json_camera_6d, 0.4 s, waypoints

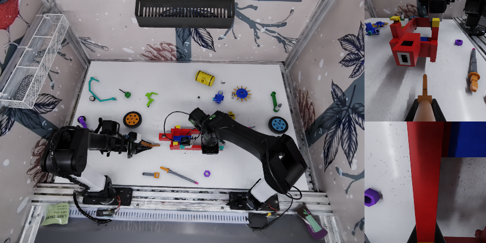R 113 116 886, 3 45 89, 4 -89 45, 12. L -149 108 908, 97 6 24, 6 89 -45, 15. Camera 908, -1 -45 -89
{"right": {"position": [0.113, 0.116, 0.886], "rotation": [-0.999, -0.022, 0.044, 0.039, -0.892, 0.450], "gripper": 0.012}, "left": {"position": [-0.149, 0.108, 0.908], "rotation": [0.240, -0.453, -0.859, 0.056, 0.889, -0.454], "gripper": 0.015}}

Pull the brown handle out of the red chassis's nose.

{"right": {"position": [0.079, 0.121, 0.893], "rotation": [-0.953, -0.264, 0.149, 0.303, -0.849, 0.433], "gripper": 0.000}, "left": {"position": [-0.149, 0.108, 0.908], "rotation": [0.244, -0.452, -0.858, 0.063, 0.891, -0.450], "gripper": 0.000}}
